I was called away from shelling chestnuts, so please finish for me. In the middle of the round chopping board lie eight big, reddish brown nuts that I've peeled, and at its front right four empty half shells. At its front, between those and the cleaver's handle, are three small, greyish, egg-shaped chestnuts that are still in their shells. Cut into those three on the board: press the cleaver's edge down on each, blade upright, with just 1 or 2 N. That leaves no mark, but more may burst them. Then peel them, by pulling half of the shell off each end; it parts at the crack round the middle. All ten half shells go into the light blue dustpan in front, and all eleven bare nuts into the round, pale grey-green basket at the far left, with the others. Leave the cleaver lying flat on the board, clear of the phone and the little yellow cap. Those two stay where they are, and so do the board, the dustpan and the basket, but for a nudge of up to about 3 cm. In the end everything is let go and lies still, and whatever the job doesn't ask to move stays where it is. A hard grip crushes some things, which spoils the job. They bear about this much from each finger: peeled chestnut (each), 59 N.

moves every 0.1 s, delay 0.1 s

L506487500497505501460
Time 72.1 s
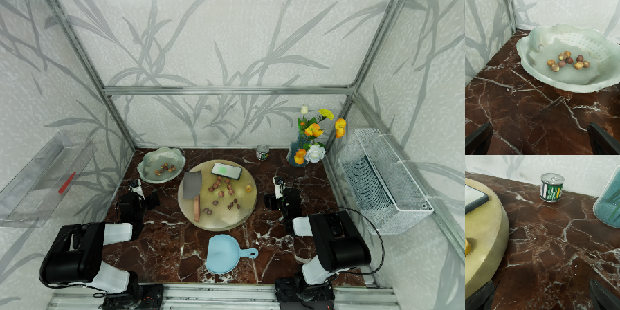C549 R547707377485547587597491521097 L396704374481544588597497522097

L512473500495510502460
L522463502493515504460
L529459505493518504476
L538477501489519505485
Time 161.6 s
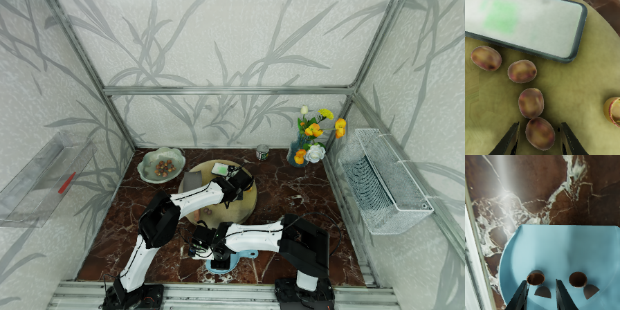C549 R485718305488599500504500600031 L496711379499583556600502499041

L500502499
L500503499500501500495
L500502499500501500495
L501501500500500500492
L501498500500500500492
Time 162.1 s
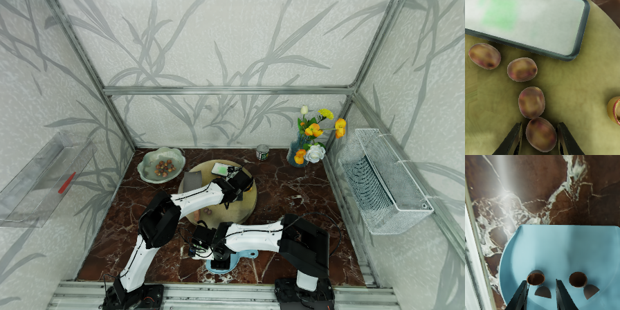C549 R485718305488599500504500600031 L495712378499583556600502499035

L502497501500500500492
L502497501500500500492
L502497501500500500492
L501497501500500500492
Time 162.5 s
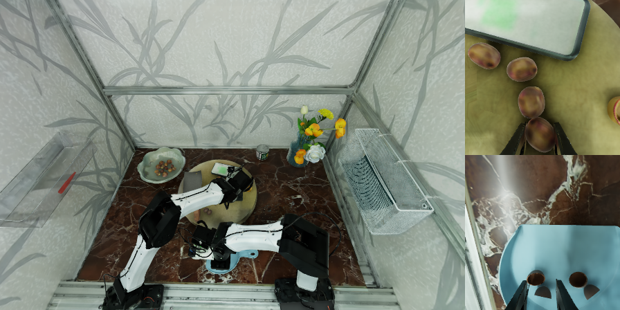C549 R485718305488599500504500600031 L496712379499583556600502499028

L501498500500500500495
L500499500500500500506
hold
hold
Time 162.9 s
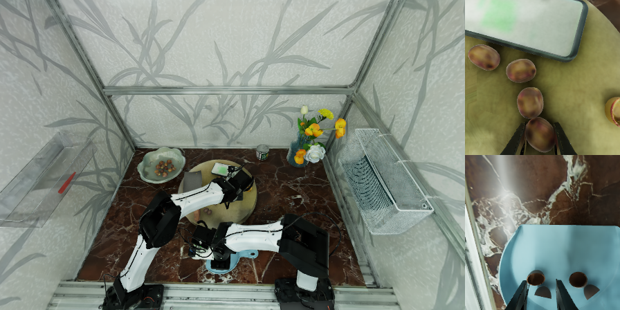C549 R485718305488599500504500600031 L496711379499583556600502499028

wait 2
L500484499
L499469499
L499456499
L498464498
L492462500501500500500
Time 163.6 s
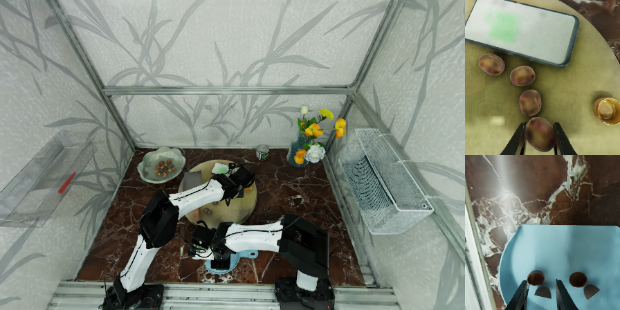C549 R485718305488599500504500600031 L497704380499583556600502499028

L486459501502500500500
L479452508504500499500
L474447515506500498500
L465453522506500498500
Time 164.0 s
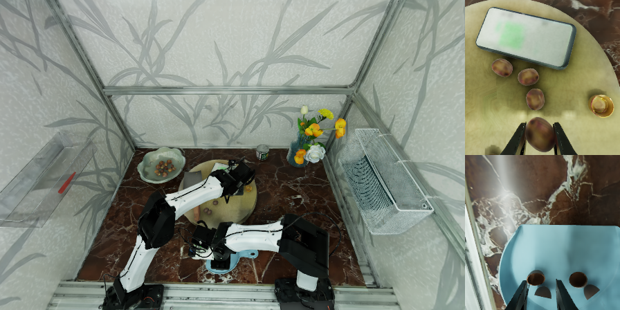C549 R485718305488599500504500600031 L495698379498583556600504497028

L459462527507499498500
L457474527506500498500
L458484525506501498500
L461489524506502498500
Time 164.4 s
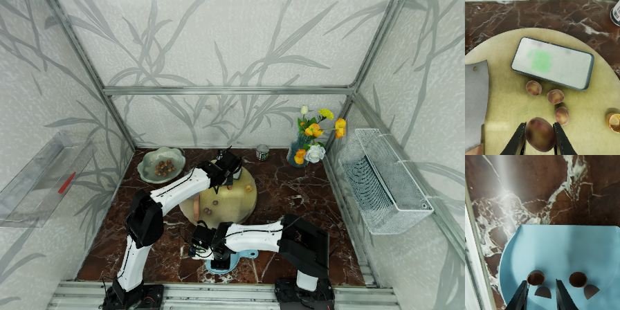C549 R485718305488599500504500600031 L482692387497581558600504500028

L463488526507502498500
L464485527509502497500
L465483528510502496500
L464482527510502496500
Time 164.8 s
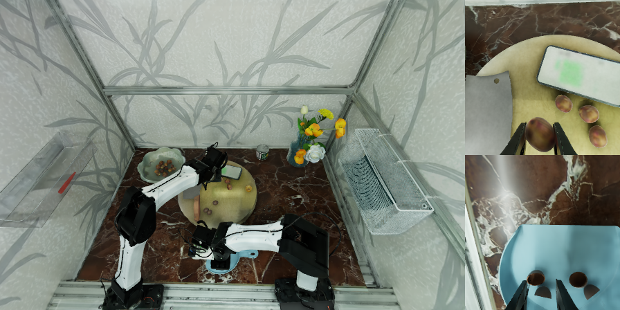C549 R485718305488599500504500600031 L471695393496581559600505500028

L464481528510502496500
L464481528510503497500
L465482528510503497500
L465482527510503497500
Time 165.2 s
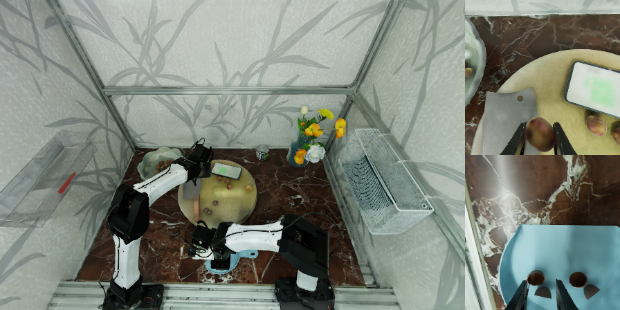C549 R485718305488599500504500600031 L459696401497579561600504500028

L465482527510503497500
L464483527510502497500
L464484527510502498500
L464486527510502498500
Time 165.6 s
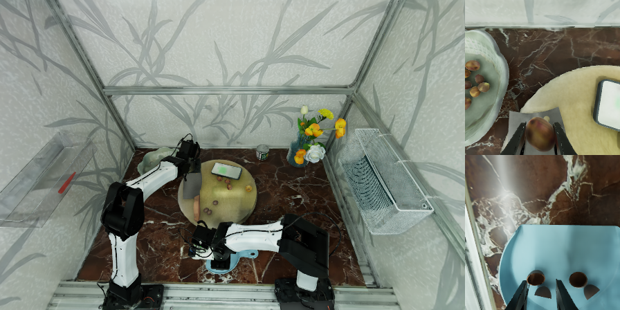C549 R485718305488599500504500600031 L446696410498576565600503500028

L464490526509503499500
L464494526508503499500
L463498527507503499500
R503485499 L468501525506503499500
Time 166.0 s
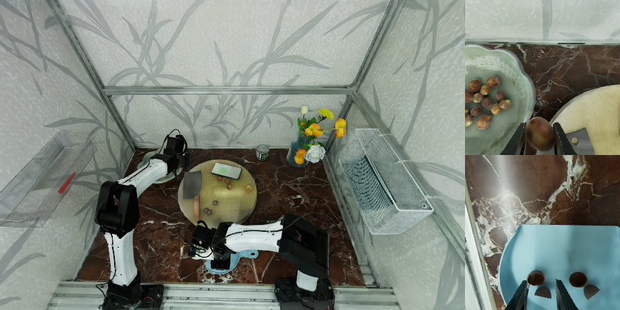C549 R485718305488599500504500600031 L434694417499572569600502500028

R506471498 L473500524506503499500
R508457497 L477494524508503499500
R508462498 L485487520509502499500
R509460502501506502500 L480487523509502499500
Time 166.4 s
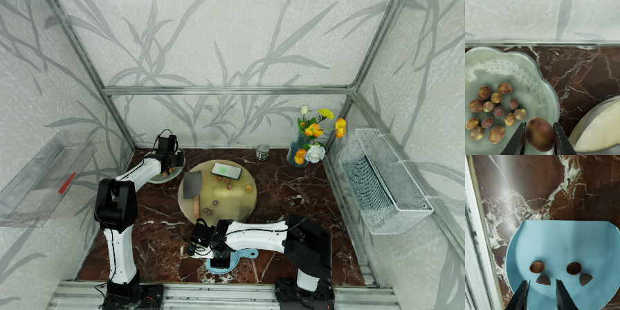C549 R485712305489599500504500600031 L427698420499573569600502499028

R512461506501512501500 L472489527509501499500
R517460514501517501500 L464491532509501499500
R520459520502520503500 L458494532509501500500
R530468528503521503500 L459495531509501500500
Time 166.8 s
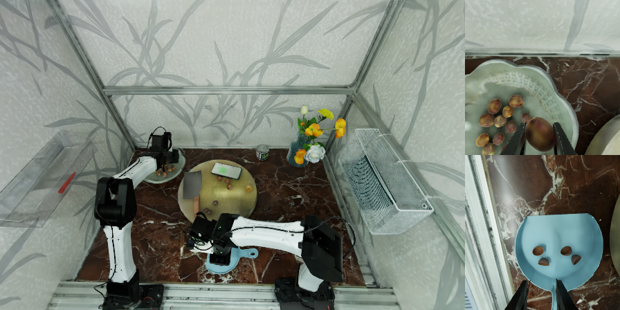C549 R487700307486599502516501599031 L416698428499570572600501500028

R535477530503522502500 L462494530509502500500
R538487531504521502500 L465497530509503500500
R540495530504521501500 L466500529509503500500
R542501530503520501500 L475511522509503500500
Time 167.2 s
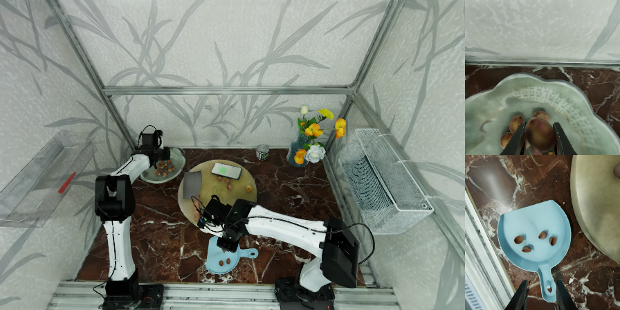C549 R496694317483598507537500593031 L405701435499567574600501500028

R540501531504520501500 L484520515509502500500
R538500531504520502500 L494514510508502500500
R536499531505519503500 L499506507507502500500
R535498532506519504500 L498498506506502500500
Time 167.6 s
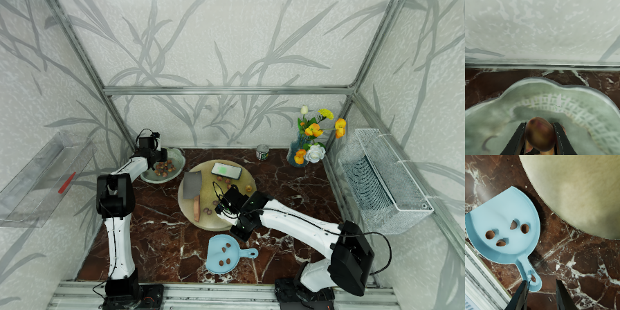C549 R506694325484598510554500584031 L402707438500565576600501500028

R535499532506519504500 L498495505506502500500
R535499531506519504500 L498496504505502500500
R534499531506519503500 L497497503504501500500
R534499531505518503500 L497508501498501500500
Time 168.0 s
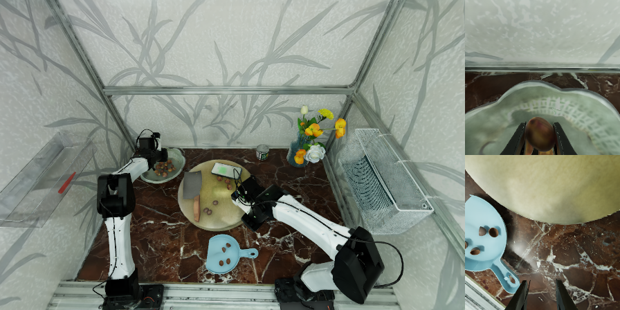C549 R519695336485597517573499569031 L402706439501563578600501498028

R534499532506518503500 L496518501493500500500
R535499532506519503500 L496528500488500499500
R534500530505518503500 L497534499484500499500
R523501520504512503500 L497525496486500499500
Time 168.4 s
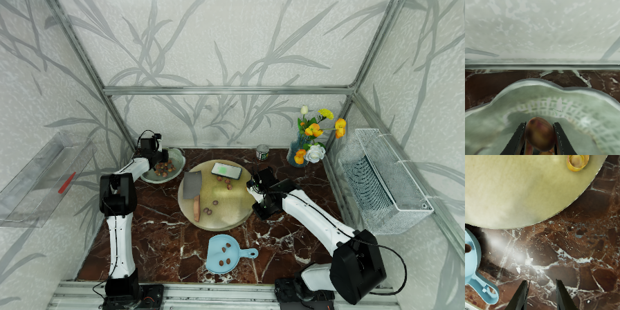C549 R530694346487596524585499552031 L402713440502568574600500498028

R520501519504511503500 L497514494490499499500
R517502518503510503500 L497504493494499500500
R518503519503511502500 L497499496497499500500
R515502515503509501500 L496497499
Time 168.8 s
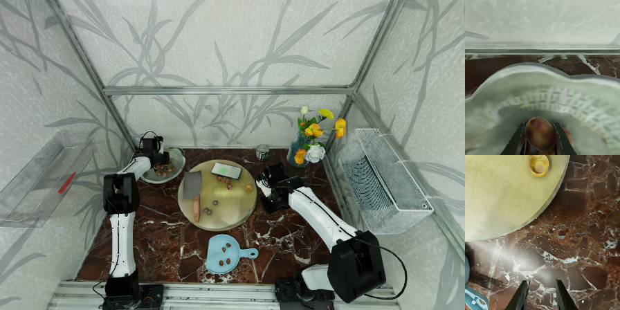C549 R535694350487596526590500543031 L402717439502573568600500498028

R511500514503505501500 L497496499499499500514
R511498514503502501500 L497496500499499500511
R512498514503502501500 L497497500500499500507
R509497514504500501500 L498498500
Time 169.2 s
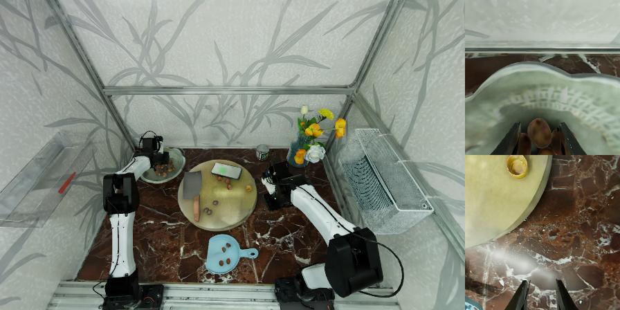C549 R539695353489596526593501537031 L402716439502574568600500498039

R507495514504499501500
R507495514504498500500
R508495514504498500500
R507495512504498500500
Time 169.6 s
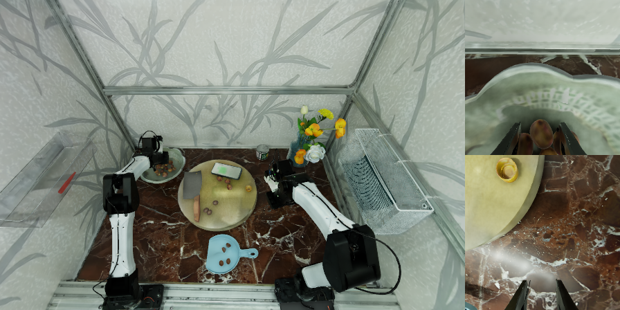C549 R542696355488596526593502536031 L401716439502574568600500498039

R505495510504498500500
R503495508504499500500
R502496507504499500500
R502496507504499500500
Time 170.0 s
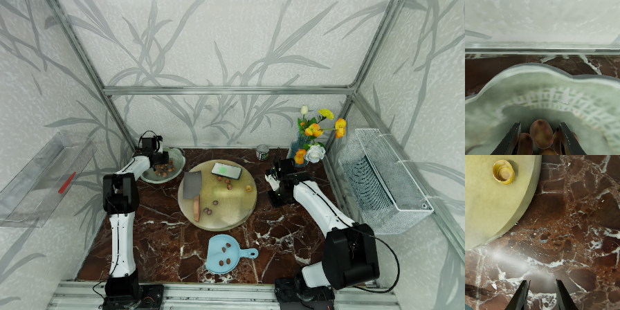C549 R543695356488596526593501537031 L401716439502574568600500498039

R502496507504499500500
R502496506504499500500
R501496505503499500500
R501497504
R501497502
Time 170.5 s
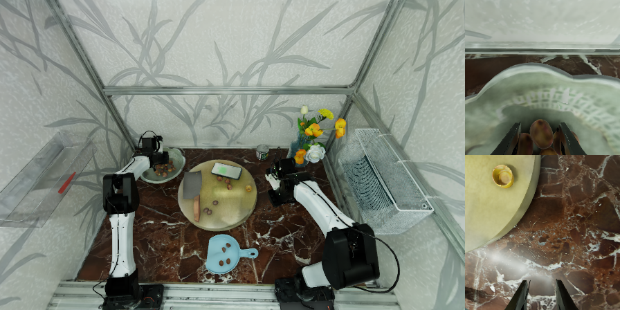C549 R543695358488595528593501537031 L401716439502574568600500498039

R500498501
R500498501
R500498500
L500498501
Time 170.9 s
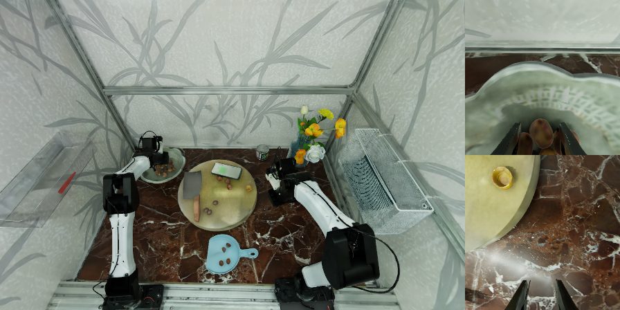C549 R543695358488595529593500538031 L401717438502574567600500498039

L500498501
L500498501
L500475500
L500453499
L505440497500501500500
L510429497
L521433490501502500500
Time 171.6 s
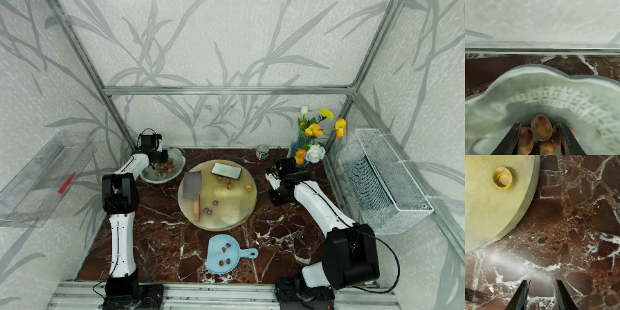C549 R543695358488595529593500538031 L401711438502575566600499498039

L528446484
L539465478497502500500
L544479475497502501500
L544490472496502501500
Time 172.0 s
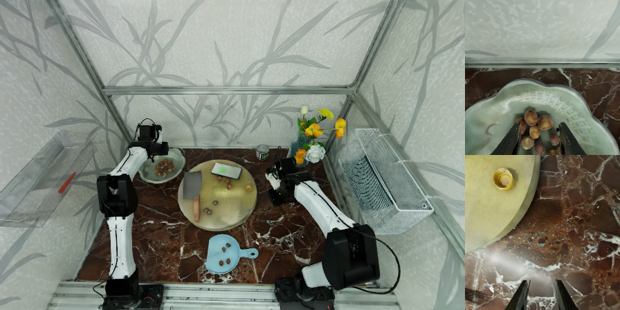C549 R543694358488595529593500538031 L409696435503574567600499497039

L540495472496501501500
L537493475
L536489477499499500500
L537486478501500500500
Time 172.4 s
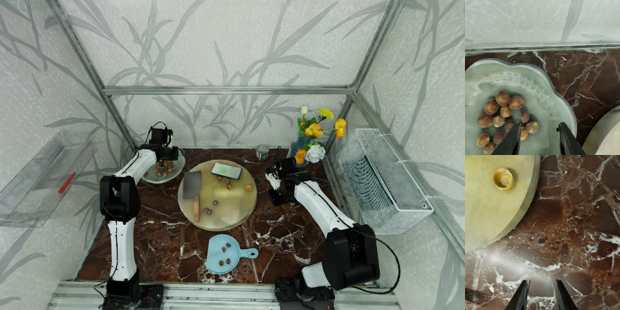C549 R543694358488595529593500538031 L422698426504578562600500494039

L538483480502500500500
L538485479
L537486480501499501500
L537487480
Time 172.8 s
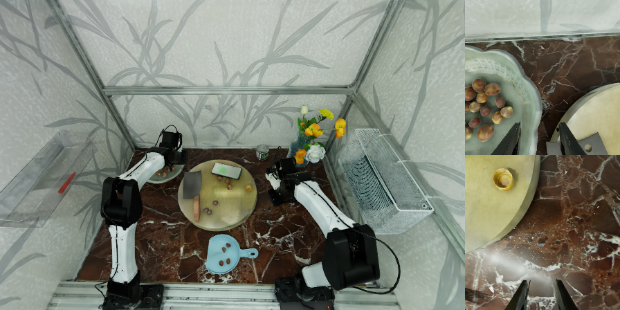C549 R543694358488595529593500538031 L437697418505579561600500491039

L536488479501499501500
L535490476500499501500
L535490476499500501500
L534490476
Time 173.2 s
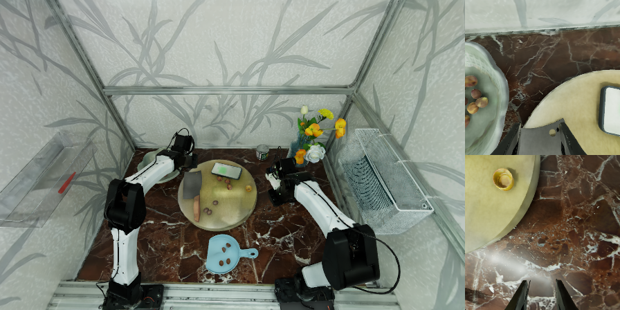C549 R543694358488595529593500538031 L448696413506579561599500490039

L534491474
L533492473498499501500
L534492472
L533492473498499501500
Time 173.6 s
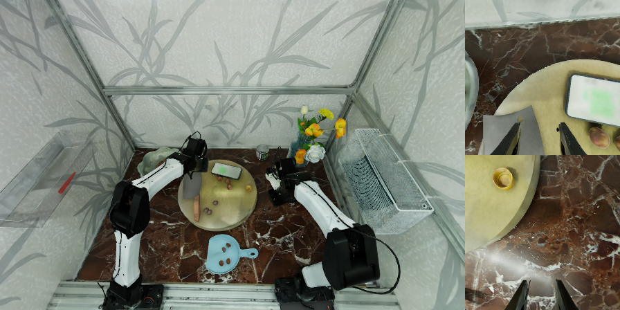C549 R543695358488595529593500538031 L463696406508580559599500488039

L533492473498499501500
L533490474
L533489476499499502500
L534487478
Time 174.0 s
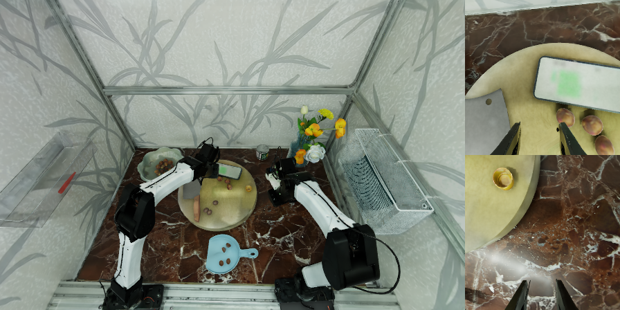C549 R543695358488595529593500538031 L475697397508582557599500486039

L534489479499499501500
L533498478498498502500
L528508479496498503500
L519514484496498504500
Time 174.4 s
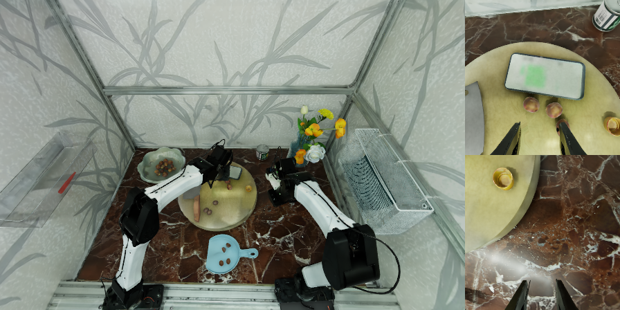C549 R543695358488595529593500538031 L486691392511580559599497485039

L513520487496498505500
L509520490496498505500
L509519492497498504500
L509517493498499504500
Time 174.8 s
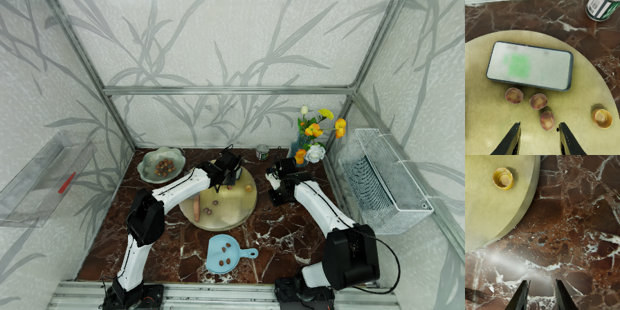C549 R543695358488595529593500538031 L491695388510582556599498485039

L508514494499500504500
L504513496499499504500
L502515498499499504500
L500517500499499503500
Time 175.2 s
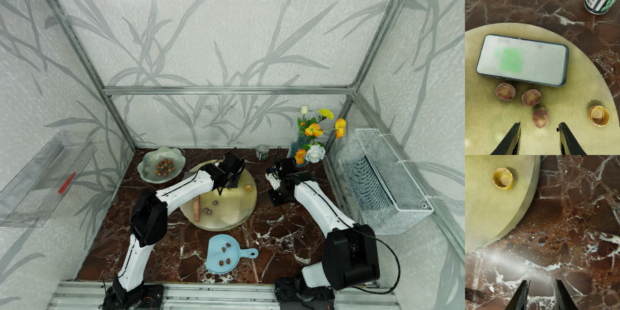C549 R543695358488595529593500538031 L494697386510583556599498485039

L500519500499499503500
L500520499499500504500
L499519498499500504500
L499517498499500504500
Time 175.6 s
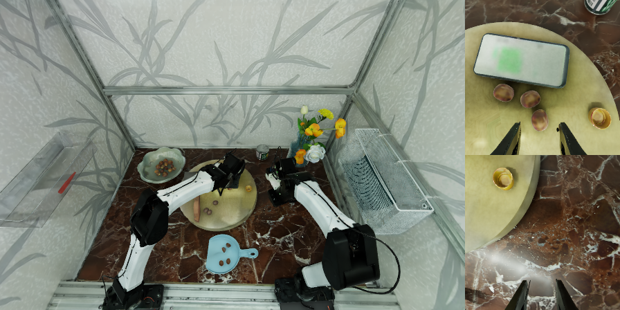C549 R543695358488595529593500538031 L494698387510582556599498486039

L499515498499500504500
L499513498499500504500
L499513498499500504500
L499513498498500504500
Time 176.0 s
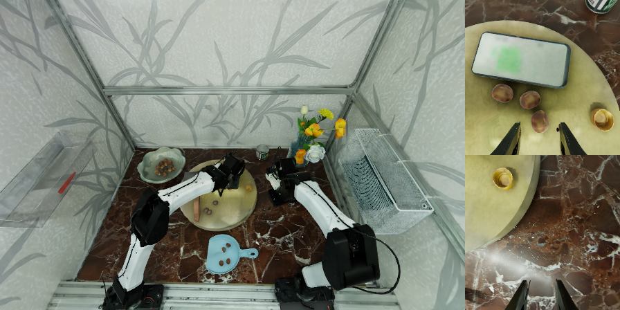C549 R543695358488595529593500538031 L494700387510582556599498486039

L499509497499500503500
L499504498
hold
L499498500
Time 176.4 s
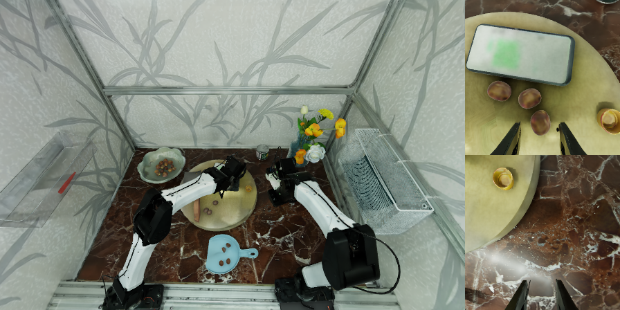C549 R543695358488595529593500538031 L494703386507583555599501486039

L499498500
L499498500
L499498499
L499498499
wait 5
L500498500
L500497501
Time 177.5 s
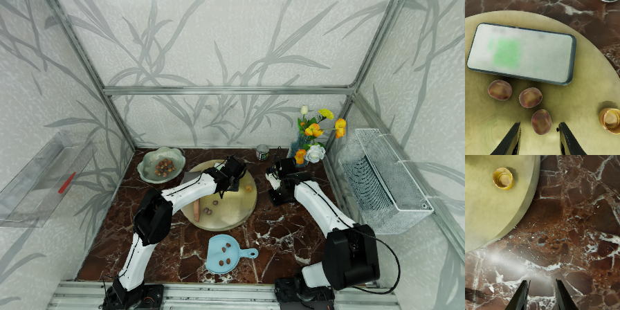C549 R543695358488595529593500538031 L494703386507583555599501486039

L500497501
L501503501500500500495
L501508501500500500495
L501508501
L501512501
L502513502
